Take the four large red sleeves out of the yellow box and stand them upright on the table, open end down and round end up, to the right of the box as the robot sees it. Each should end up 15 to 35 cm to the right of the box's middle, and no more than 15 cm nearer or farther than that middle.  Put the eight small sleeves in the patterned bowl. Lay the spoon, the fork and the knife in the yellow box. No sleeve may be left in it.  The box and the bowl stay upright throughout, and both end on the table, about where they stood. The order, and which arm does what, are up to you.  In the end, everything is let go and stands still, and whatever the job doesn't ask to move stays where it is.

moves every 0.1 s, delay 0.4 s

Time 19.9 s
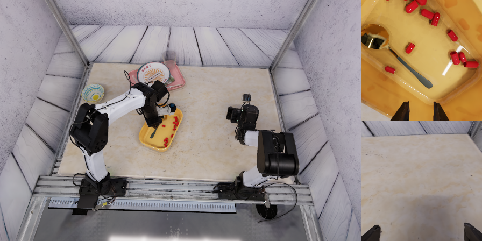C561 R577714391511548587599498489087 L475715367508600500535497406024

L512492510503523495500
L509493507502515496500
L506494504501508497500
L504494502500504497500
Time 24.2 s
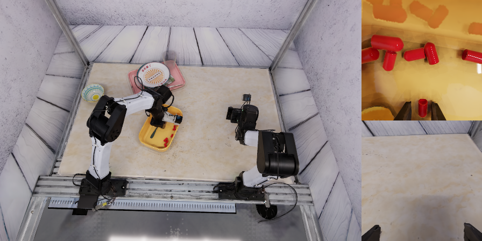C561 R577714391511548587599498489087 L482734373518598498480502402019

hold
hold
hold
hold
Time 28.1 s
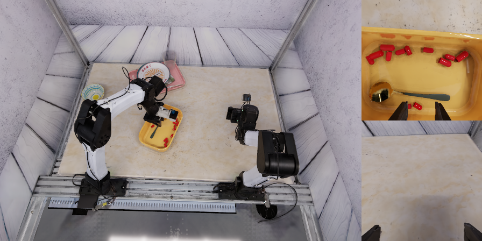C561 R577714391511548587599498489087 L481714366529595488470497405027

L505491497501502496500
L504490497501502497500
L504492498501501497500
L502495498
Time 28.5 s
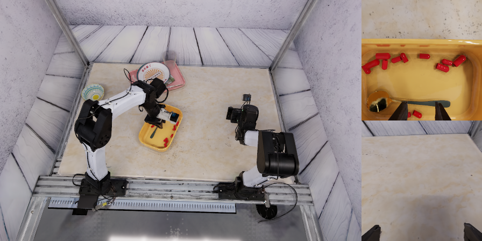C561 R577714391511548587599498489087 L482716364531594487466498406027

L501498499
hold
hold
hold
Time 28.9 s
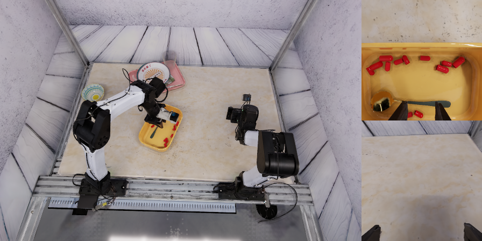C561 R577714391511548587599498489087 L483714364533594488465500406027

L507506499501500501500
L514510498
L525517495503501501500
L532523494503500501500
L527530495502500502500
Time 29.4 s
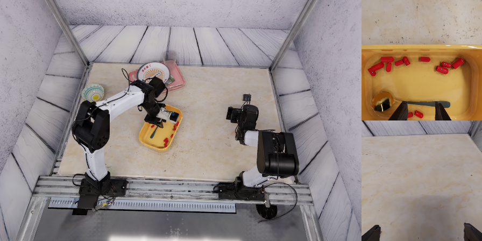C561 R577714391511548587599498489087 L483713364534593488465501406027

L519535500501499502500
L508538504501498503500
L502538507501497503500
L500537507501497503500
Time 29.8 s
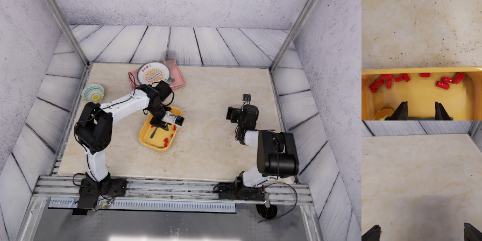C561 R577714391511548587599498489087 L490714361536593489461504408027

L500537506500497503500
L497534503499497504500
L495531501498497505500
L496523501499498504500
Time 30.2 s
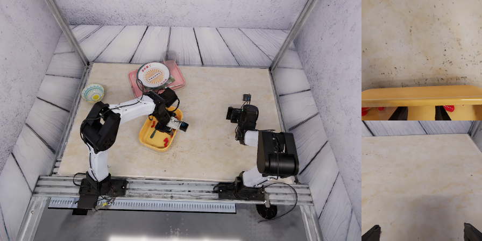C561 R577714391511548587599498489087 L495722358536593488459504409027

L497517502499498504500
L497514503499498504500
L497513503499498504500
L497513503499498504500
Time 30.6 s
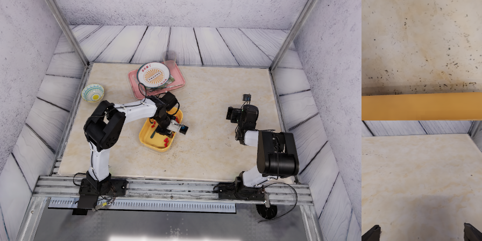C561 R577714391511548587599498489087 L495730358535593488459503409027

L497512502499498504500
L498510503500498503500
L499505503
L500501503
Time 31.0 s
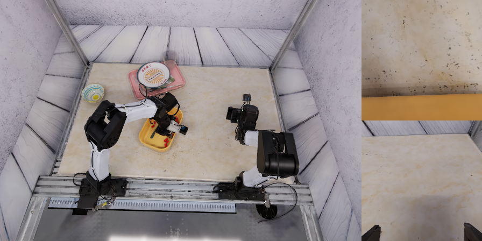C561 R577714391511548587599498489087 L494731358534593488459503409027

L500500503
L500500503
L500500502
hold
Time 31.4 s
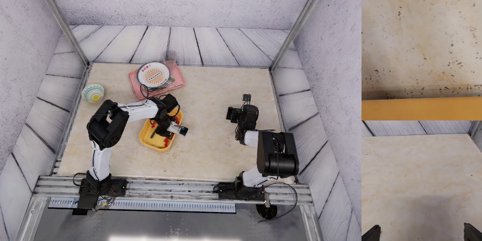C561 R577714391511548587599498489087 L494734358532594487460501408027

hold
hold
hold
L500500500500500500495
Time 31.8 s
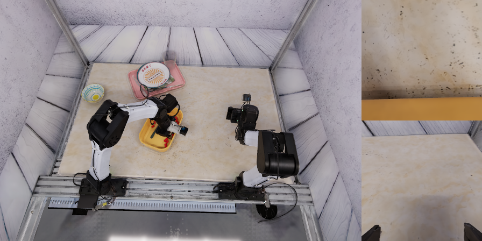C561 R577714391511548587599498489087 L494734358532594487461501408027

L500500500500500500495
L500500499500500500492
L500500498499500500492
L499500497498500500492
L499500497498500500492
L499500496498500500495
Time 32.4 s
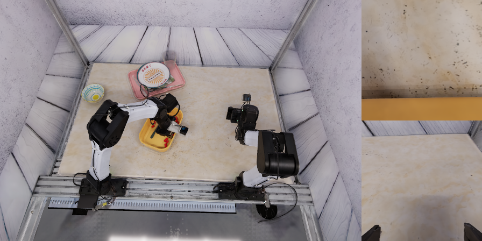C561 R577714391511548587599498489087 L494734359532594489461503408022

L499500496498500500495
L499500496498500500506
L499500496
L499500496
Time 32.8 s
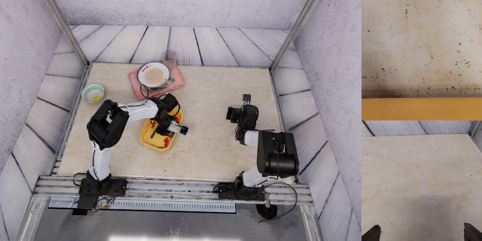C561 R577714391511548587599498489087 L494734360532594490461503408017

L499500497
L499500497
L500500497
hold
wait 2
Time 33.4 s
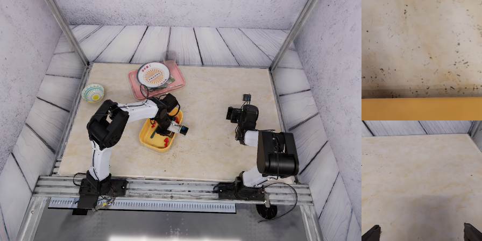C561 R577714391511548587599498489087 L494734359532594489461503408017

hold
hold
L498492499499500501500
L495484497
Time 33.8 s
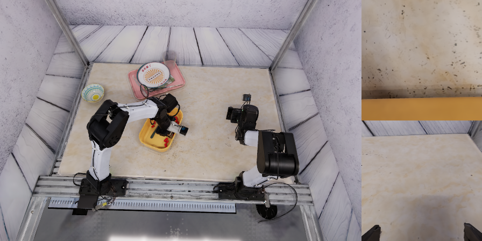C561 R577714391511548587599498489087 L494734359532594488461502408017

L491469494497500503500
L489455493497501503500
L489437502500499502500
L487427509503497500500
L466442525504487503500
L444462537504477508500
L427481543502471511500
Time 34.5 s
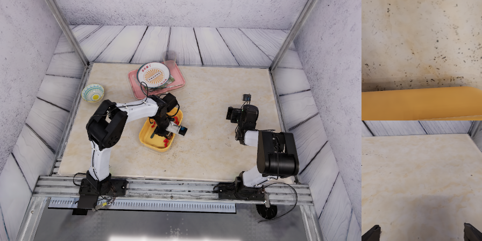C561 R577714391511548587599498489087 L491729355527595482461493408017

L422489545502469513500
L424488545504469512500
L425488545505469511500
L424490546505469511500
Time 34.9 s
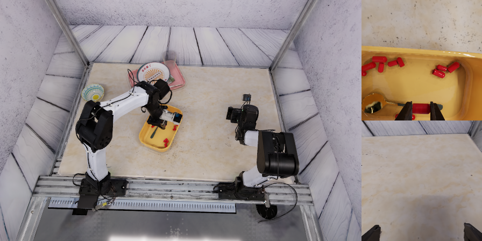C561 R577714391511548587599498489087 L482714364527595487476493403017

L423492546504468511500
L423495546503468511500
L422498543502468511500
L422498541503467511500
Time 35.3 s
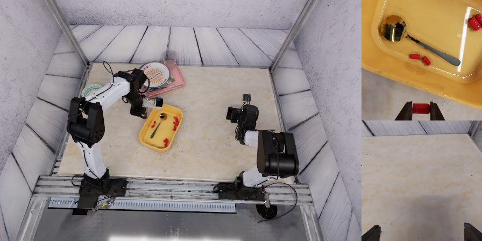C561 R577714391511548587599498489087 L458713378521598495511492401017

L421497541503467510500
L422496540504467509500
L422497540504467509500
L426498536504469508500
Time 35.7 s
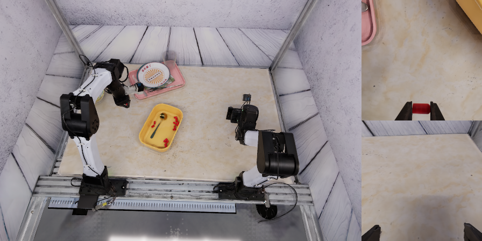C561 R577714391511548587599498489087 L435712394513599502545496411017

L432498533503471507500
L439497532505474506500
L443497532506477506500
L451508531508482506500
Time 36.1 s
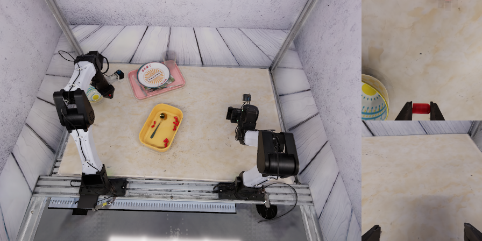C561 R577714391511548587599498489087 L411712408505599509572502431017

L457519530509486506500
L471531520506492505500
L480535517505496505500
L488534508502498505500
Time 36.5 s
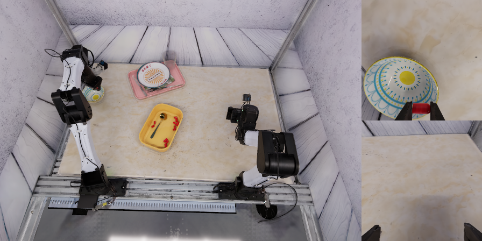C561 R577714391511548587599498489087 L393713420499599515588508452017

L492530503500499504500
L491518504502499504500
L490507508503499505500
L490501509504499505500
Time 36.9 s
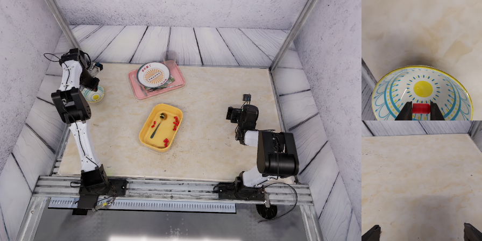C561 R577714391511548587599498489087 L387722423497599516591509460017

L490498510504499505500
L490498509504499505500
L490498508504499505500
L492498507503499504500
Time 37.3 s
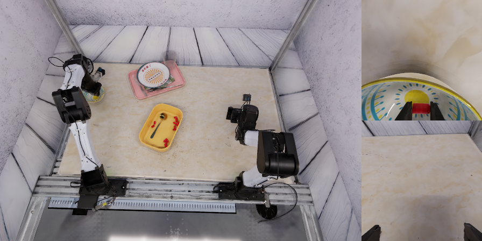C561 R577714391511548587599498489087 L387729422498599514591507460017

L494499504502499503500
L496499501
L498499500
hold
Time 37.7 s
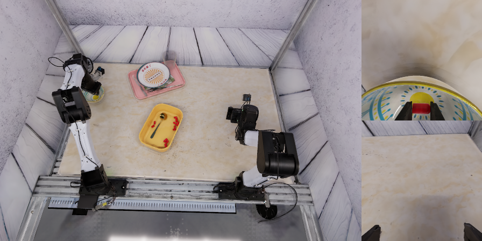C561 R577714391511548587599498489087 L386728424495599516591511460017

hold
hold
hold
hold
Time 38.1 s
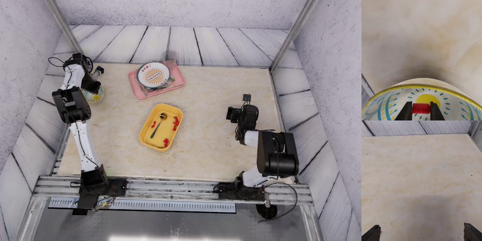C561 R577714391511548587599498489087 L385728425493598518591514461017

hold
hold
R500500498497500499460 L500498500500500499514
R500500495494500499460 L500498500500500499514
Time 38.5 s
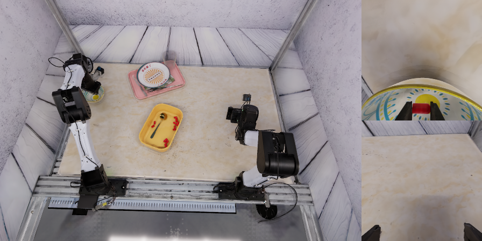C561 R577714391511548587599498489087 L385728424493598517591513461017

R499502487486502497465 L501490498499500499509
R498499482482503494486 L503481496498500499500
R482498473477503491492 L503466496
R468503464473502490500 L503457495500501500500
R453507457469500489500 L503460498502501500500
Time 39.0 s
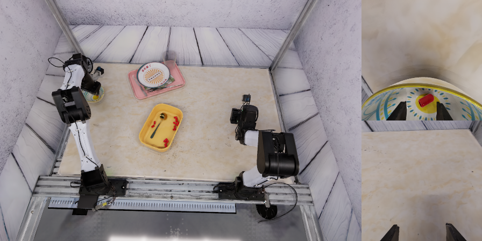C561 R577716390511551585599497489048 L384729424493598517591513461030

R450508453468500489500 L502467500503501500500
R447506451467500489500 L502475500
R446506449466499489500 L502482501
R444508447464498488500 L502488500
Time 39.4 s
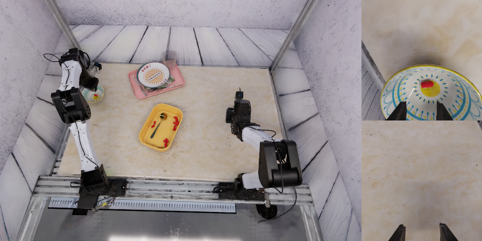C561 R570712386513562577599490491035 L384720424493598518591514462030

R444507445463496488500 L502488501
R443504445463495488500 L502488502
R442502445463494489500 L501488502
R442502446463493491500 L501489502
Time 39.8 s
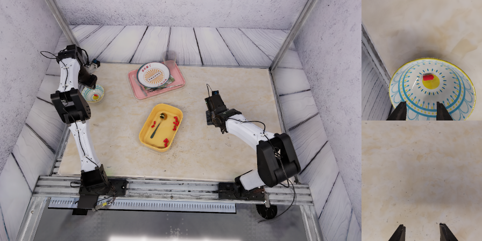C561 R546710378511580560598483505035 L384715424493598519591514462030

R444501447464492492500 L501491502
R453501451467493492500 L501491502
R459500455470493493500 L501492502
R467500460474494494500 L501495501
